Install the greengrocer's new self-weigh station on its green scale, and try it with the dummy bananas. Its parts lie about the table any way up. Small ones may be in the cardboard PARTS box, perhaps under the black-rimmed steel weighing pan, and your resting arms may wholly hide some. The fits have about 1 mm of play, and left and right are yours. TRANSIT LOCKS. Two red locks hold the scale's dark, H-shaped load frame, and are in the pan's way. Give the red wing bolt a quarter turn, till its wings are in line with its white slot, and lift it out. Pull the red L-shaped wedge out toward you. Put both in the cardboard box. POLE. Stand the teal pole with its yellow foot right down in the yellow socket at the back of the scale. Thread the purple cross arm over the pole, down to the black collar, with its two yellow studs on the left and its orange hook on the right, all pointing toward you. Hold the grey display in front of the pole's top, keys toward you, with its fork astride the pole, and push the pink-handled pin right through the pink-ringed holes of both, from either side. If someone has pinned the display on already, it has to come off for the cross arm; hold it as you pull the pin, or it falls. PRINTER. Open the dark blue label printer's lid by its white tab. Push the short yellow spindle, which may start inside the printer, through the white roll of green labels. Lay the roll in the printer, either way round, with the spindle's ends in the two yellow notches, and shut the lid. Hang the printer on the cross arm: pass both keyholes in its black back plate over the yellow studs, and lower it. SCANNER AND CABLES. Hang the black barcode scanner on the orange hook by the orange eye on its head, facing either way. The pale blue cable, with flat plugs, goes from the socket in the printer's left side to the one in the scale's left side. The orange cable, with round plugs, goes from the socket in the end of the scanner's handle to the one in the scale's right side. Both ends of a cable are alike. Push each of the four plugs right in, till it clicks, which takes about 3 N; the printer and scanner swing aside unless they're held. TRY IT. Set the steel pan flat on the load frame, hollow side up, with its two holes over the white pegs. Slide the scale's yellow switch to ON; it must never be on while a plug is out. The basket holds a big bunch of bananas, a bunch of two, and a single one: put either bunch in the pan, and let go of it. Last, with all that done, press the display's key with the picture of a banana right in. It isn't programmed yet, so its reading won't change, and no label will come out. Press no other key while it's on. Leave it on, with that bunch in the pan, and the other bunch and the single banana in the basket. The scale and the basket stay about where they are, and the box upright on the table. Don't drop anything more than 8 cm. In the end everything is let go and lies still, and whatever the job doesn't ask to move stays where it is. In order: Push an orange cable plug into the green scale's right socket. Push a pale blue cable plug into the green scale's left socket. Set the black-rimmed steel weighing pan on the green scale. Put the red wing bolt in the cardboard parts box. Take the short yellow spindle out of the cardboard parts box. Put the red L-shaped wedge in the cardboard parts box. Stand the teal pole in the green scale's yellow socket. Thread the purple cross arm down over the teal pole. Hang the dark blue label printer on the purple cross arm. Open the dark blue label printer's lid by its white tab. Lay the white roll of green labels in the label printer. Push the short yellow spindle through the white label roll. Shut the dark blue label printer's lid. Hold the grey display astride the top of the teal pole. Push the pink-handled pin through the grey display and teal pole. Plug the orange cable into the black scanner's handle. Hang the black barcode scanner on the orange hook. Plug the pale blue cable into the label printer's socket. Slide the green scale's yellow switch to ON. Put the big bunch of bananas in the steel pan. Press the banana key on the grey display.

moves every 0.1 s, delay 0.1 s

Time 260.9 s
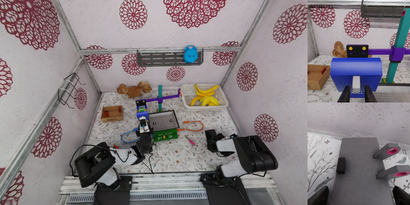C549 R628708335584548525529500404090 L482661362484498599599499516022

R498507500499498503500 L499498500
R498507498499498503500 L499498500
R498507498499498503500 L499498499
R498508498499498503500
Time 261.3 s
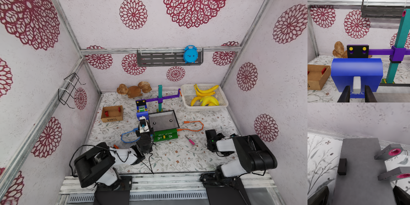C549 R628708335584547526530500405090 L482661362484498599599499516022

R499506498
R499504499
R499502500
hold
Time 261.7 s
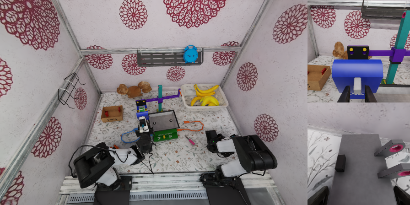C549 R628710335583549527531500405090 L482661362484498599599498516022

hold
hold
L500501500500500501495
L500501500500500501495
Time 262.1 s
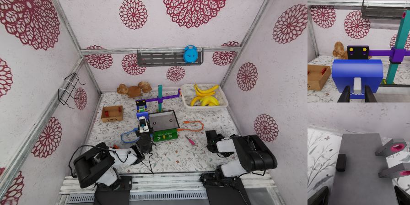C549 R627710335582550527531500405090 L482661362484498599599498516020

L500501500500500501495
L500501500500500500495
L500501500500500501495
L500501500500500500495
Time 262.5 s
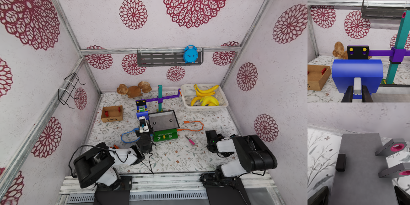C549 R627710335582550527531500405090 L482661362484498599599498516012

L500501500500500500495
L500501500500500500495
L500501500500500500495
L500501500500500500495
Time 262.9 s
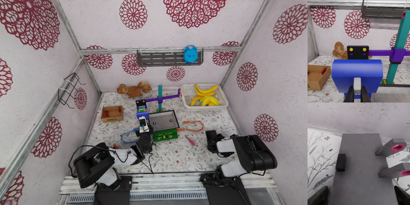C549 R627710335582550527531500405090 L482661362484498599599498516010

L500501500500500500509
L499494508
L497488516499500500500
L496484524498500500500
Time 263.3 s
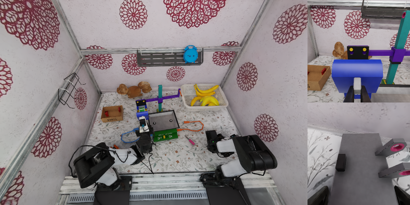C549 R627710335582550527531500405090 L481660363484498599599498516010

L496483528497501500500
L498488530496502500500
L500492531496503499500
L501497530493504498500
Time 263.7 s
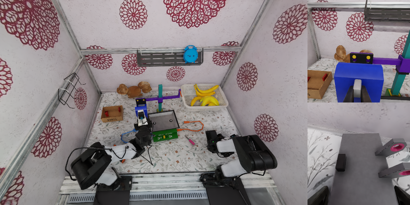C549 R627710335582550527531500405090 L478655372482500598598500518010

L501501529490504498500
L501505524486503497509
L502507519483503496500
L501509515481503495500
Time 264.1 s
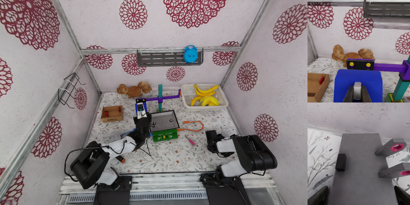C549 R627710335582550527531500405090 L478654380483510598599500517010

L501510512479503495500
L500511510477502495500
L500512509475502495500
L499515509472502495500
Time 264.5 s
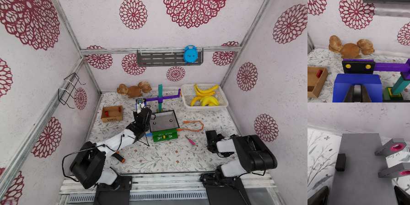C549 R627710335582550527531500405090 L478655384485526595599499516010

L499521508470502495500
L499526505466503495500
L500529503464503495500
L501530501462503495500
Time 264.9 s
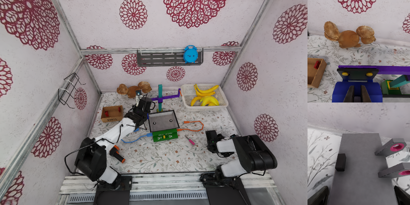C549 R627710335582550527531500405090 L477659391488554584599498515010

L501531498461503495500
L501525493471502496500
L502518487481502497500
L502511484489501498500
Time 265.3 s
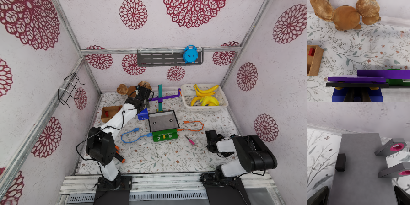C549 R627710335582550527531500405090 L477665393492575566599498514010

L501506488493500499500
L501503491495500499500
L501501493496500499500
L500501494497500500500
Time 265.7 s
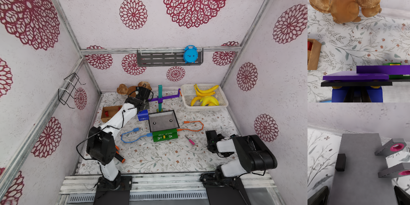C549 R627710335582550527531500405090 L477666392493577563599497514010

L499502495497500500500
L499503496
L498503496
L499503496
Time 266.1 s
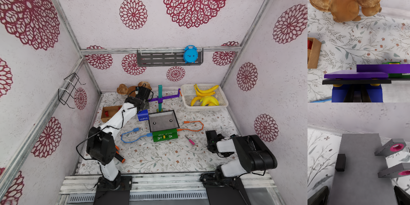C549 R628710335582550527531500405090 L477666391494578563599497514010

L499503497
L499502498
L498502498
L499502498
L499502498
L499502498
L499502498
L499502498
L499502498
L499502498
L499505499
L499508499
L499508499
L500508499
L500508499
L499508499
L499508499
L499508499
L500507499
L500506498
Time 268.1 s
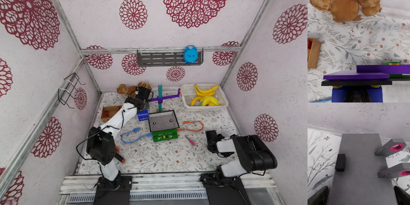C549 R628710335582550527531500405090 L477667392494578563599496514010

L499505498
L499504499
L499503499
L500503499
L500503499
L500503499
L499503499
L499503499
L499503499
L500502499
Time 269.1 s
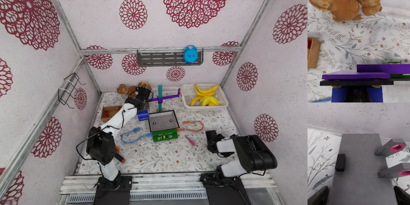C549 R628710335582550527531500405090 L477667391494578563599496514010

L500502499
L500502499
R500500500500500500460 L499502499499500501540
R500500500500500500460 L500502499499500501540
R500500500500500500460 L498503499499499501540
R500500500500500500460 L495503500499498501540
